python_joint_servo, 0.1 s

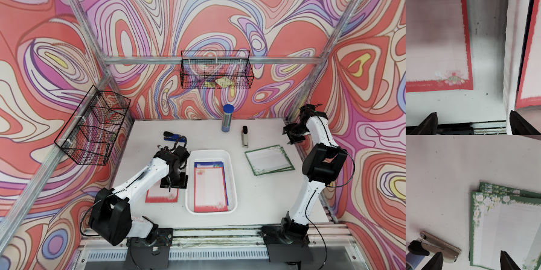R joints -17 122 114 -68 -9 59, 457 -417 137, 28 8 -96, -93 -24 -30, 59. L joints -29 80 59 -70 -1 -25, 195 193 108, -1 0 -100, -6 -100 0, 73. Camera -123 64 882, 64 0 -77, -1 -100 0
right.servo_j([-0.294, 2.134, 1.986, -1.182, -0.164, 1.035])
right.gripper.move(0.059)
left.servo_j([-0.513, 1.405, 1.038, -1.218, -0.010, -0.445])
left.gripper.move(0.073)

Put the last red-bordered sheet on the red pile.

left.servo_j([-0.657, 1.468, 1.096, -1.207, -0.013, -0.650])
left.gripper.move(0.076)
